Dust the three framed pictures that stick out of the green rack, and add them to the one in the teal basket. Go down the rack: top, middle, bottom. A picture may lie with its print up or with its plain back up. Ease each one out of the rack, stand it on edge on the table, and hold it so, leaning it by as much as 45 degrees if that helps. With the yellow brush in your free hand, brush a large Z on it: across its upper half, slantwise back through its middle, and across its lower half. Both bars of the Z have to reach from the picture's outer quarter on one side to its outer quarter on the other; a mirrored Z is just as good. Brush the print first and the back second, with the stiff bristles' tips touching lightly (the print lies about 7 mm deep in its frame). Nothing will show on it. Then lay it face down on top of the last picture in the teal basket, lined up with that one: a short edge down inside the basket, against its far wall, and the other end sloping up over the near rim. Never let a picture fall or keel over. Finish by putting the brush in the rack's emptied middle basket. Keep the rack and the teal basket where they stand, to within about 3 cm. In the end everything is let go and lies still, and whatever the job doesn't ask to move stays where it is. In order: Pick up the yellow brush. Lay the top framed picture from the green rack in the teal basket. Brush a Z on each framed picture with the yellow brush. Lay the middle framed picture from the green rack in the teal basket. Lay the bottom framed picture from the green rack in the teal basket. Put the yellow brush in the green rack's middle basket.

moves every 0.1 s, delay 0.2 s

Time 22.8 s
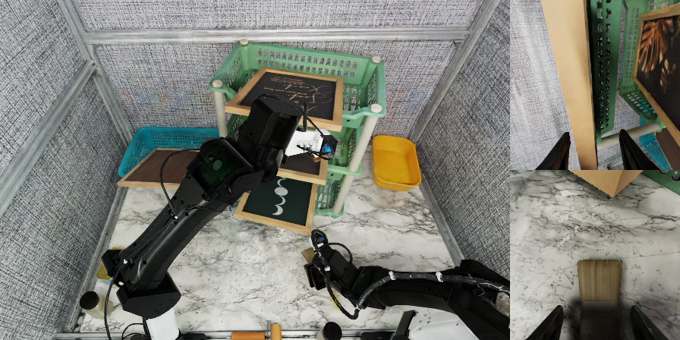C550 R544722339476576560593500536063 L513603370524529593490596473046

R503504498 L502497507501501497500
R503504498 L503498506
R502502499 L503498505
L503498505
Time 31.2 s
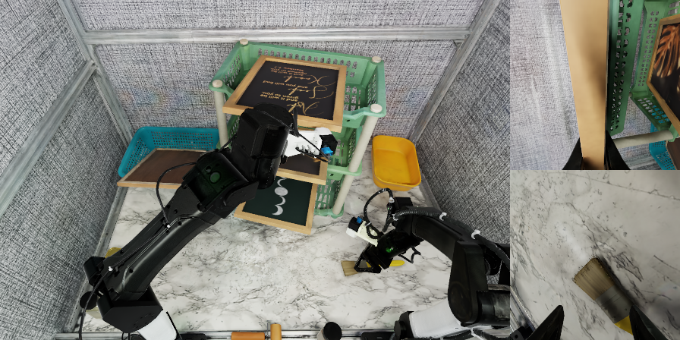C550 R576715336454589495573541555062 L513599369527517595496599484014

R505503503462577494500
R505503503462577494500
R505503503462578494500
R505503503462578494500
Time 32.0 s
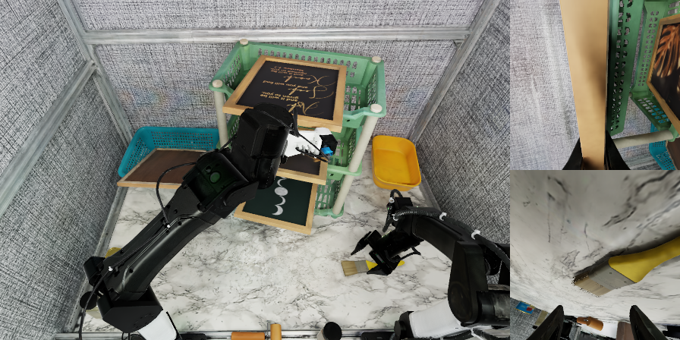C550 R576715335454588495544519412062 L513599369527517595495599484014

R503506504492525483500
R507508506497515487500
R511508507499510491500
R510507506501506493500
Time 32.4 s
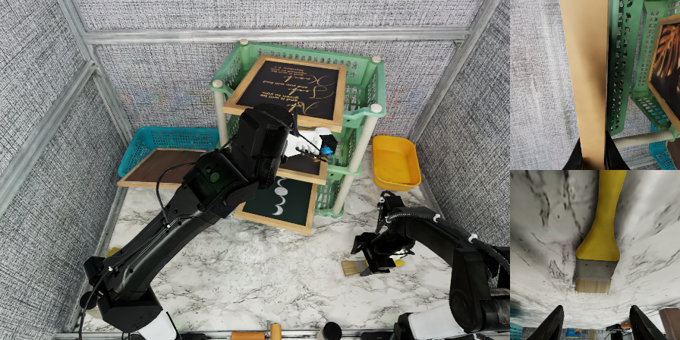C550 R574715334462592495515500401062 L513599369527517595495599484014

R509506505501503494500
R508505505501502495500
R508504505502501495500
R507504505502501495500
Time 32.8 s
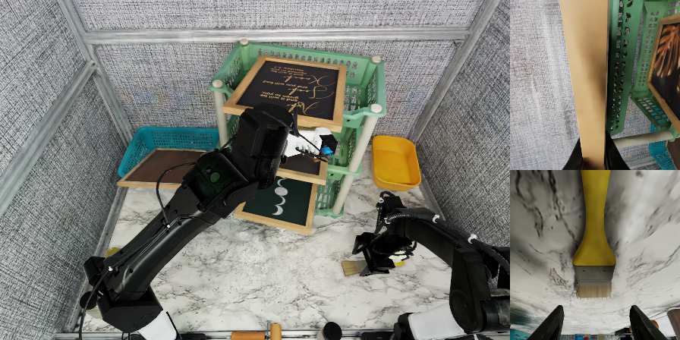C550 R575716335463593495510499401062 L513599369527517595495599484014

R506504505502500496500
R504503503501500497500
R503502501
R501502500
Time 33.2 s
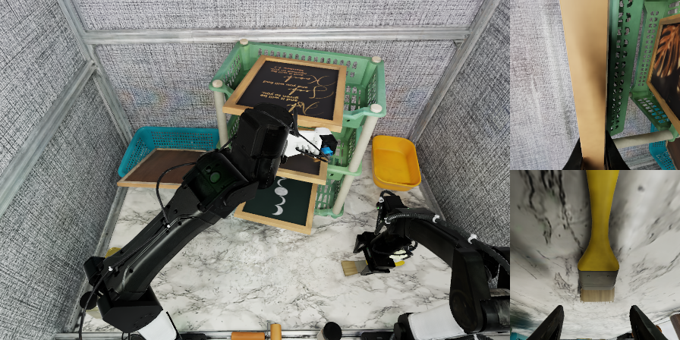C550 R576716336466594497509501400062 L513599369527517595495599484014

hold
hold
hold
hold
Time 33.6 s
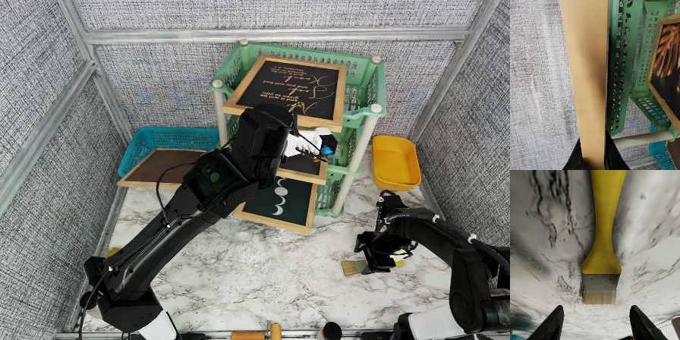C550 R577717336468595498509501400062 L513599369527517595495599484014

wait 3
R499502499
R499505499
R499508499
R499508501
R499507502
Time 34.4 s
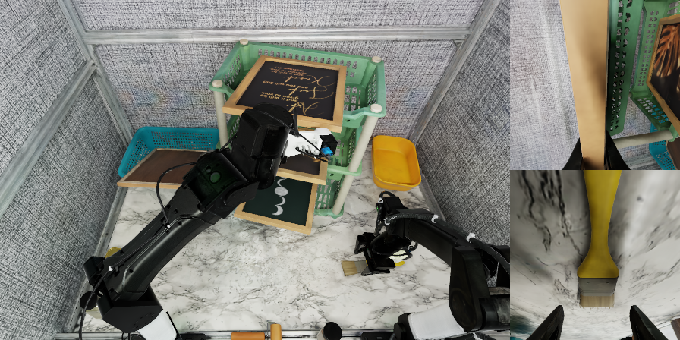C550 R577718335468595496509499400062 L513600369527517595495599484014

R498507503
R498508503
R498507502
R498507503
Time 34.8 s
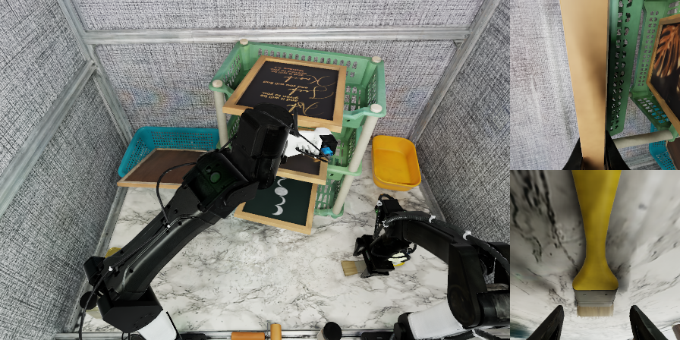C550 R577721335468595496509499400062 L513600369527517595495599484014

R498506503
R498507503
R498507502
R498508502
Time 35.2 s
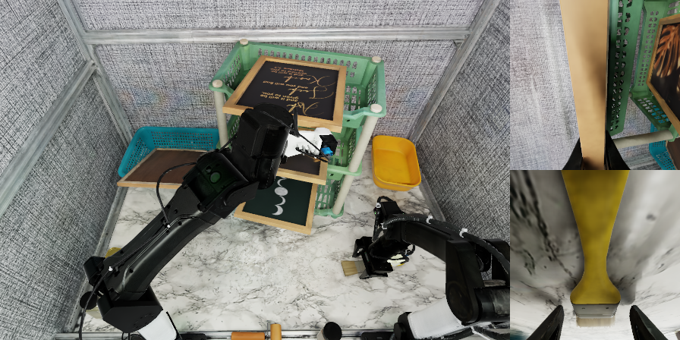C550 R577723335468595496509499400062 L513600369527517595495599484014

R500500500500500500500
hold
hold
hold
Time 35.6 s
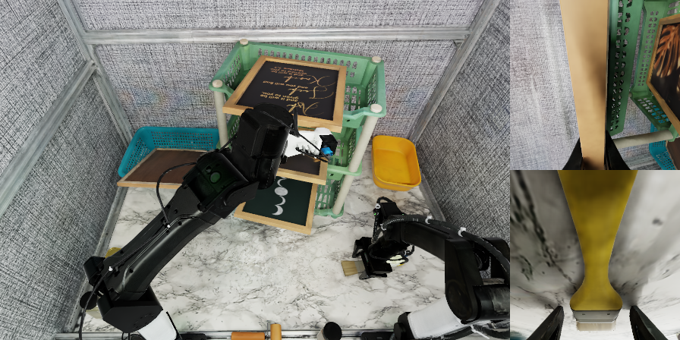C550 R577724335467594497509499400062 L513600369527517595495599484014

R500500500500500500460
R500500500500500500460
R500500500500500500460
R500500500500500500464
R500500500500500500464
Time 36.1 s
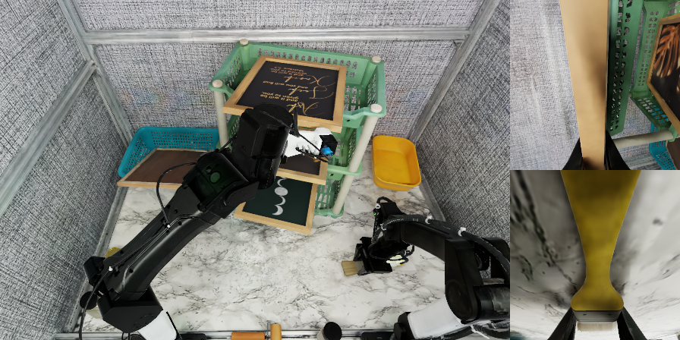C550 R577724335467594497509499400037 L513600369527517595495599484014

R500500500500500500464
R500494500 L498493493501502499490
R500488500 L496487487503505498490
R500477500 L492481479504508497490
R500466501 L487473472505510495490
R500469504 L484464464507512494490
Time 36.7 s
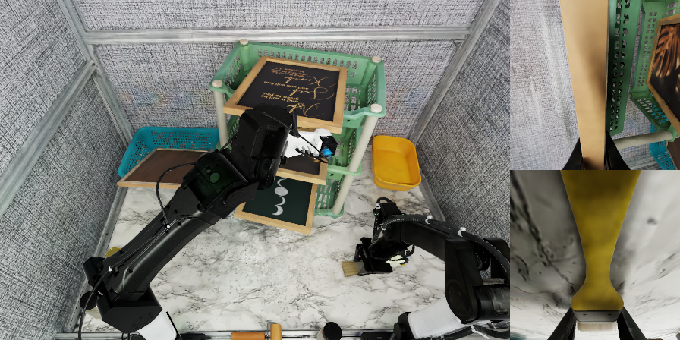C550 R577723334467594495509497400037 L513601368529518594493598483014

R500478502 L483462459507513493490
R500489498 L485468455507515495490
R500492499 L487475453506516497490
R500492502 L493486467504512499490
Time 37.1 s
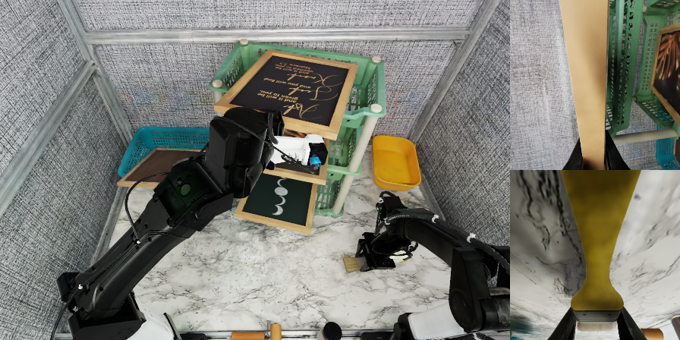C550 R577717335467594496508498400037 L507591357540510591498599490014

R500492503 L495491466502513500490
R500493504 L496495464502514501490
R500494504 L497498468501513502490
R500497502 L494497461501515502490
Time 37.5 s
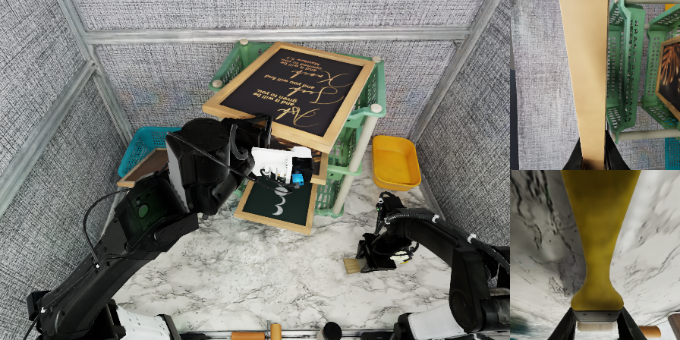C550 R577716335467594495508498400037 L504587347550507586498600493014

L491495458502516501490
L492496463501514501490
L491499460501516502490
L492501459500517503490
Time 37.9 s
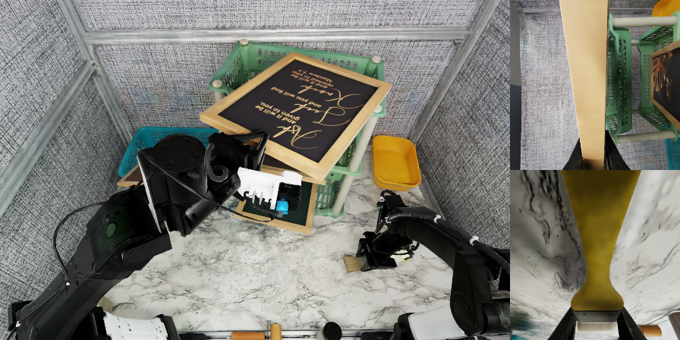C550 R577715335467594496508499400037 L501587335562508578495600494014

L495503466500515503490
L495506462499517504490
L494509460499518505490
L497508470499514504490
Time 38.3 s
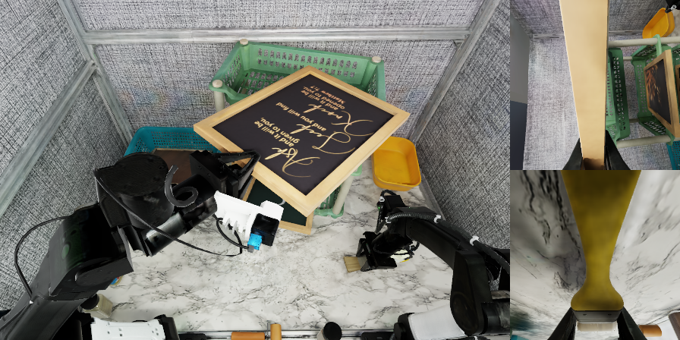C550 R577715335467594496508499400037 L498587323573510567491599495014

L497511469497515505490
L498514468496516506490
L500522467494517509490
L500525466492519509490
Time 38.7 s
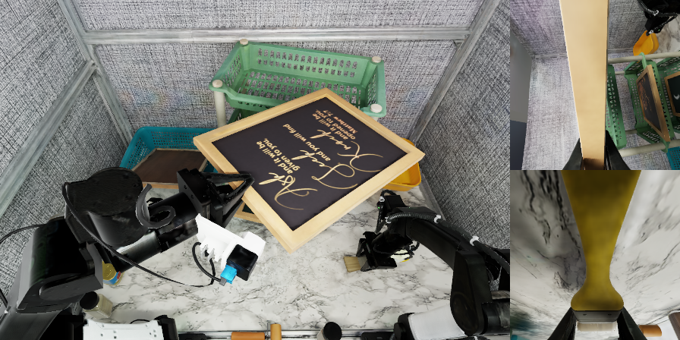C550 R577715335467594496508499400037 L496591315580515558486599494014

L500527470490517510490
L500529472489516510490
L500533475487514511490
L499536477486512512490
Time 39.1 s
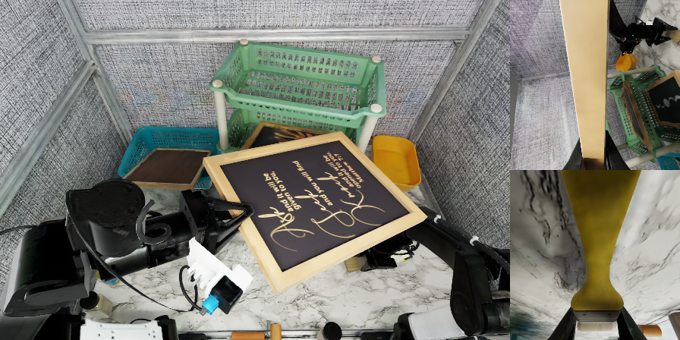C550 R577715335467594496508499400037 L496600306586529542473596490014

R493497502504497501490 L495541482485509513490
R486494503508494502490 L492545487485506514490
R477490504513490503490 L487547493485502515490
R472490503515488504490 L485547496486500515490
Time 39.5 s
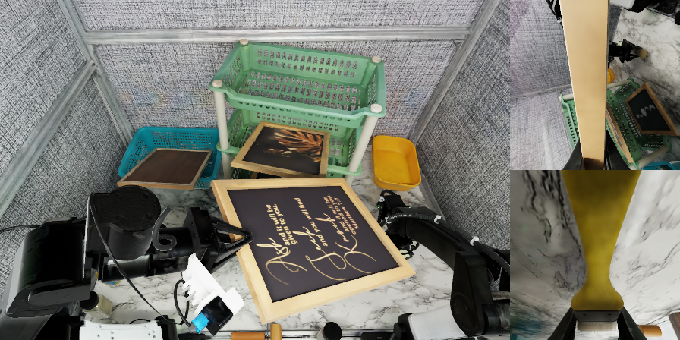C550 R575714336467594499511502401037 L495611302584544530459590482014

R480495502510492504490 L489533495489501510490
R478494503511491505490 L487532497490500510490
R474492504513490506490 L485533498491499511490
R476494503511491505490 L488527498492500509490
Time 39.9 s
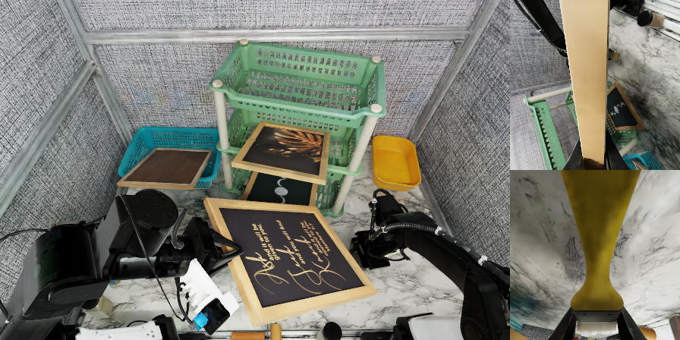C550 R569711336465593508521516404037 L490623303576558528449581471014

R474490505513490506490 L485532498492499511490
R472490506515489507490 L484535499491499511490
R476493504512491506490 L487529497492500509490
R474490504514490506490 L484533497492499510490
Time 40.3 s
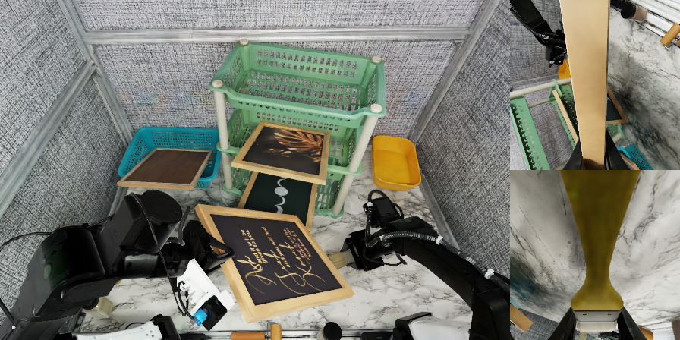C550 R562708336461591515531528409037 L486631305569566530444574464014

R471487506516489507490 L482535497491499510490
R475490505513491506490 L485530497492499509490
R474487506515490506490 L483533496492498510490
R471486507517489507490 L482536496492499510490
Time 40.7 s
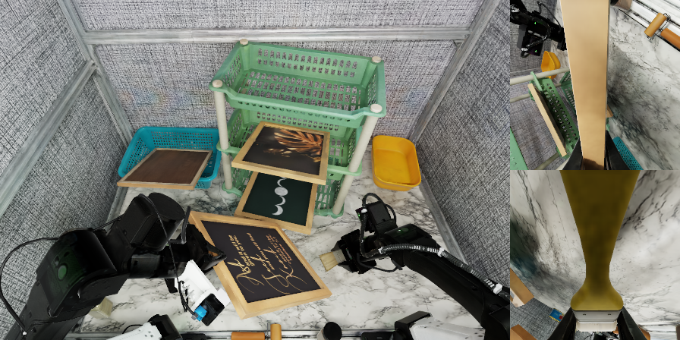C550 R554704336454586523540543419037 L479641308559574532440566456014

R465483505520486507490 L478541498492497511490
R464480507523486508490 L476541500492496511490
R463478508524486508490 L479536500494498510490
R463477509525486509490 L480533501495498509490
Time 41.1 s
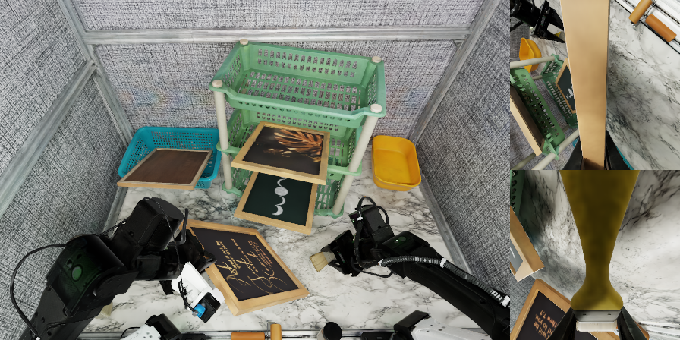C550 R546700335447580527547555431037 L473650310550580533438560450014

R465477509524487508490 L487526498497500506490
R469478509522489508490 L494520496497502503490
R473479509520491508490 L500514495498503501490
R481483509516494506490 L501509496497503500490
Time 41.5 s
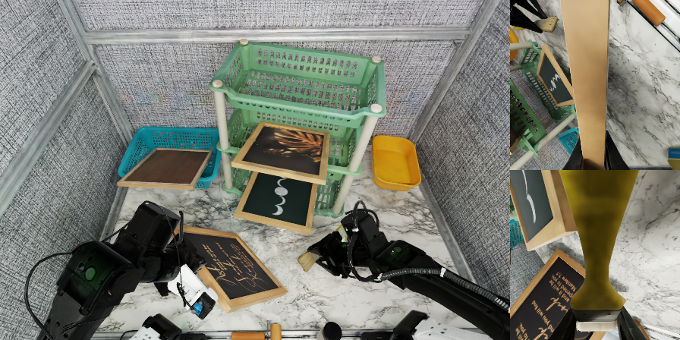C550 R536696334438571533552569450037 L468659312543583535436555447014

R483485508514495506490 L502507496497502500490
R484486507513496505490 L501507495497502500490
R484487506512495505490 L501507494496502500490
R485487506511496505490 L501508494495501501490
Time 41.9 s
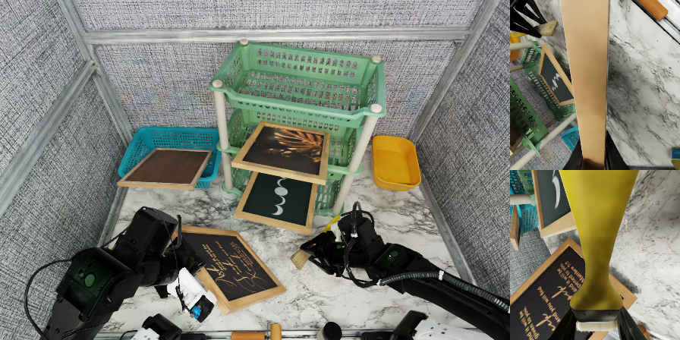C550 R532693335433566536553575460037 L468659313544582538436558450014

R486487506511496505490 L501507494495502501490
R486488505511496505490 L501508495496501500490
R486489504510496505490 L501508494496501500490
R488490505509497505490 L501507494495502500490
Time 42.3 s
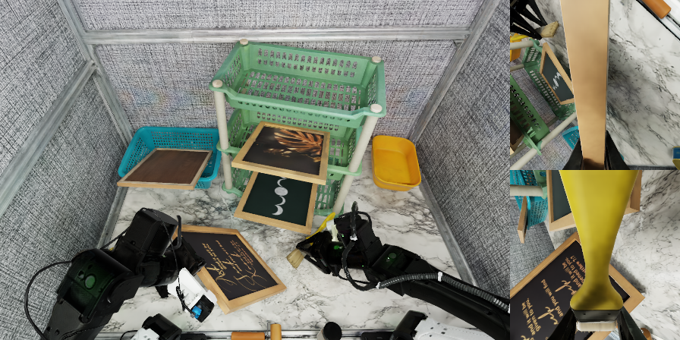C550 R529691335431562537553579468037 L468659313544581538436558450014

R490491505507498504490 L500506494495501500490
R492493505506499504490 L501505493495502500490
R493494505505499503490 L501505493495502500490
R494495505505499503490 L501505493495502500490
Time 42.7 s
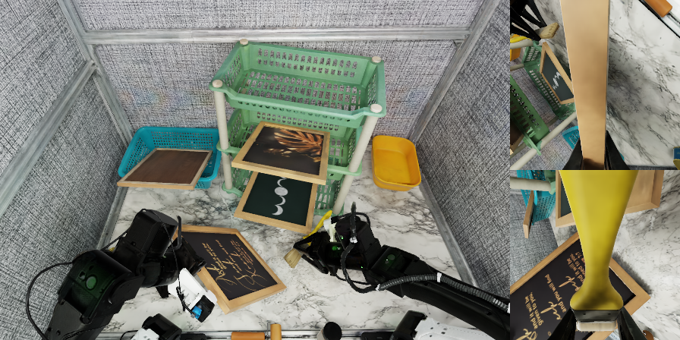C550 R527690335429560538552580471037 L468660313544581539436558450014

R494495505505499503490 L501505493495501500490
R495496504504499503490 L500505495496501501490
R496497503503500502490 L500503497
R497497502 L500502498
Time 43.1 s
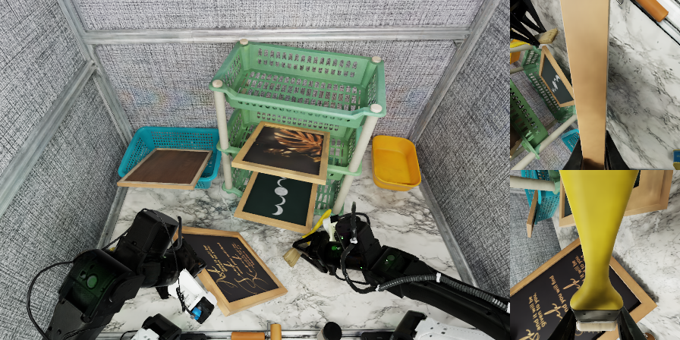C550 R527689335428557539551582474037 L468661312544582536435557449014

R498498502
hold
hold
hold
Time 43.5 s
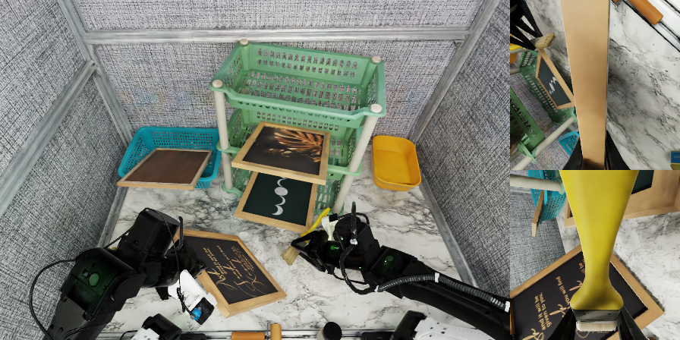C550 R526688336427556540550583476037 L468661311544583534435556449014

hold
R491494498506496502490 L500502500
R481488495512492504490 L500504500
R471482493518488505490 L500503500
R467477493521487507490 L499503501
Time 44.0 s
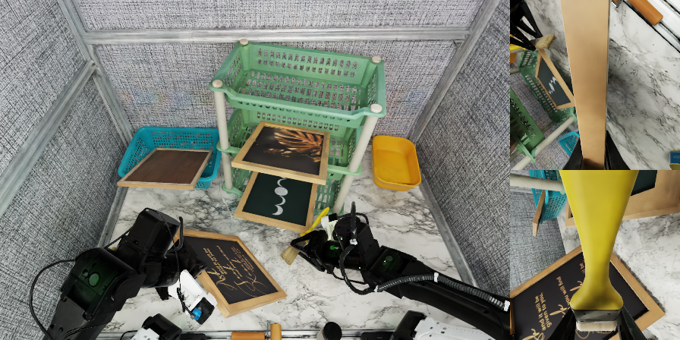C550 R524688335425553540550584480037 L468662311544583535435556448014

R466473495523487508490 L500502501
R466471496524487509490 L500502501
R466470496524488509490 L500502501
R466468495525488509490 L500502501
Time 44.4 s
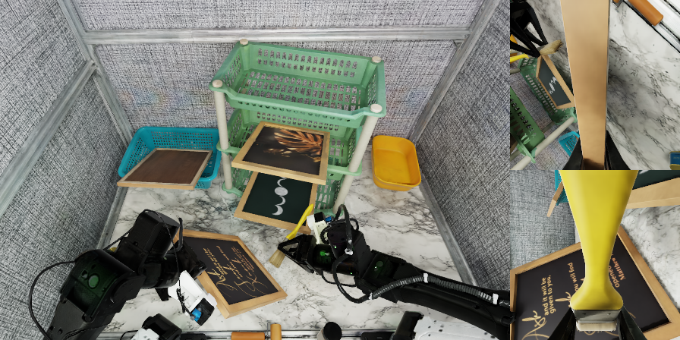C550 R512682332416540537546589507037 L468662311544583535435556448014

R465465496525488510490 L499502501
R464461498526488511490 L499502500
R463456502527488512490 L499502500
R461451503527487514490 L499502499
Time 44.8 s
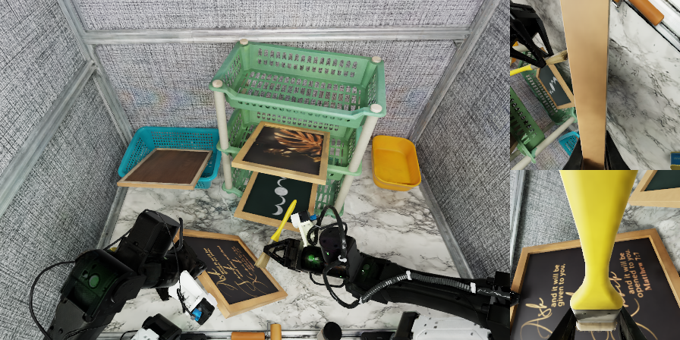C550 R504680331411531534540587527037 L468662311544583535435556449014

R460450506528487515490
R460453506526486514490
R470461502521488512490
R475465502518489511490
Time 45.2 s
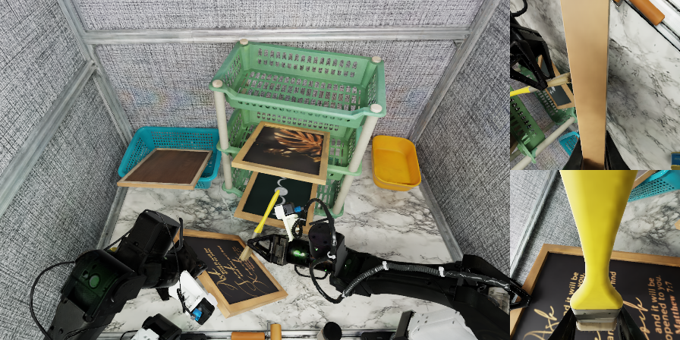C550 R492672334406516530529582550037 L468662312545582535436557449014

R479469503516490510490
R479473504515491509490
R483477505512492508490
R486479504511493507490
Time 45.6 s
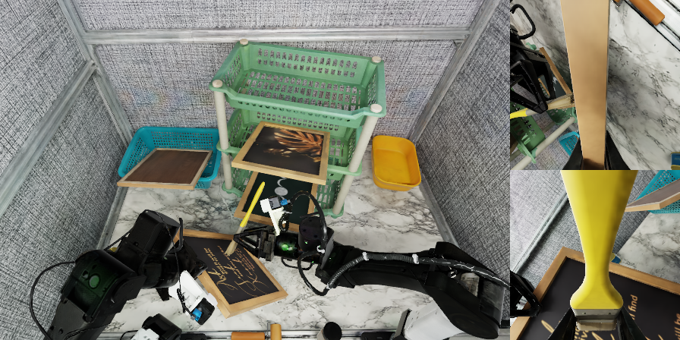C550 R485666336403505523519576563037 L468662311545582535436557449014

R488481503509494506490
R489482503509495506490
R490484503508495506490
R491486504507495505490
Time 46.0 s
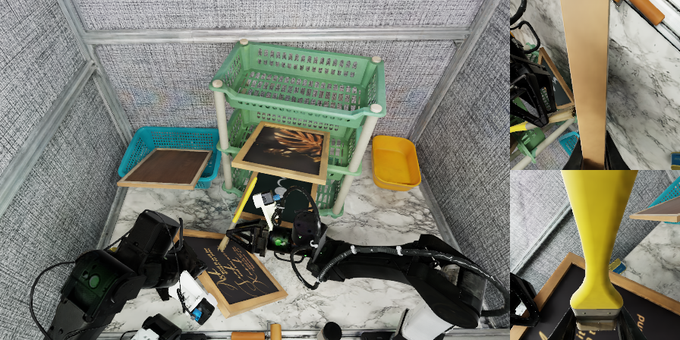C550 R481664337402500519513571569037 L468662311545582535436557449014

R491486504507495505490
R493486503506496504490
R495487501504497504490
R497489500503497503490
